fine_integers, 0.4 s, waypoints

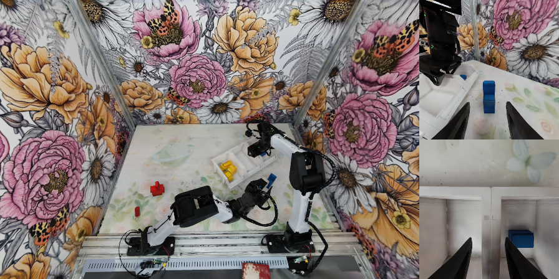R 458 -208 67, 30 21 -93, 54 -84 -2, 52. L 235 -221 110, 68 -74 -5, -74 -68 -2, 55. Camera -136 54 887, 65 -1 -76, -2 -100 0
45801,-20766,6732,-28554,-8266,-5402,5206,23465,-22106,10971,17815,-7986,17032,5534

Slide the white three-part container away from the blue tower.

46276,-20750,6625,-28531,-8133,-5681,5194,23465,-22106,10972,17815,-7986,17032,5606
